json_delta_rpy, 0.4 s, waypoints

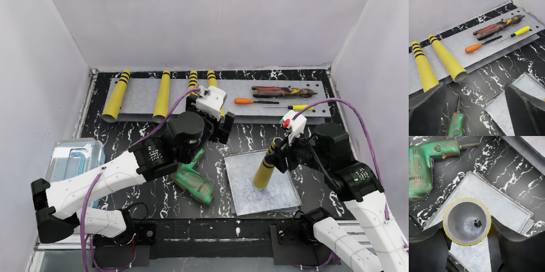R 185 -164 245, 59 63 -50, 71 -70 -4, 37. L 247 1 352, 86 -49 -17, -50 -86 -4, 72. Camera -174 33 940, 51 1 -86, 0 -100 -1

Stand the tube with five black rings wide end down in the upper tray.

{"right": {"position": {"x": 7.1, "y": -2.7, "z": -9.2}, "rotation": {"roll": -0.6, "pitch": -1.5, "yaw": -3.1}, "grip": 0.00}, "left": {"grip": 0.80}}
